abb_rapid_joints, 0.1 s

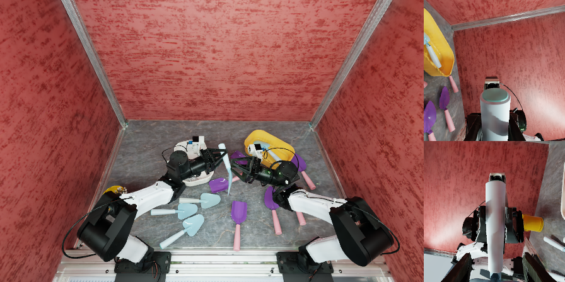R joints 26 83 31 62 -47 91, 277 -27 256, 27 96 10, 16 6 -99, 51. L joints -31 85 41 48 32 -84, 321 4 265, 45 -89 5, -15 -2 99, 23. Camera -125 62 887, 63 -1 -78, 0 -100 2
T_ROB_R: MoveAbsJ [26.5,83.1,31.4,62.3,-47.2,91.4], vmax, fine, tool0;
T_ROB_R: g_MoveTo 51.0;
T_ROB_L: MoveAbsJ [-30.6,84.9,40.8,47.8,31.9,-84.3], vmax, fine, tool0;
T_ROB_L: g_MoveTo 23.1;

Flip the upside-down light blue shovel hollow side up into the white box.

T_ROB_R: MoveAbsJ [21.4,77.7,27.1,61.1,-53.2,90.5], vmax, fine, tool0;
T_ROB_R: g_MoveTo 51.5;
T_ROB_L: MoveAbsJ [-26.5,81.9,41.9,33.5,29.4,-78.2], vmax, fine, tool0;
T_ROB_L: g_MoveTo 19.2;
